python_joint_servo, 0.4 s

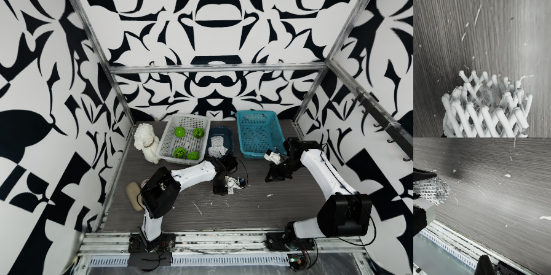R joints 1 83 70 -82 -30 -8, 223 -216 164, -7 50 -87, 13 -86 -50, 0. L joints -51 110 80 -50 8 42, 219 -18 61, -2 -21 -98, -100 7 0, 42. Camera -127 63 907, 63 0 -78, -1 -100 0
right.servo_j([0.014, 1.443, 1.219, -1.425, -0.523, -0.144])
right.gripper.move(0.000)
left.servo_j([-0.892, 1.916, 1.400, -0.868, 0.143, 0.730])
left.gripper.move(0.042)

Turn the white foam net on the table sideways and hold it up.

left.servo_j([-0.818, 1.737, 1.111, -0.384, 0.397, 0.652])
left.gripper.move(0.041)
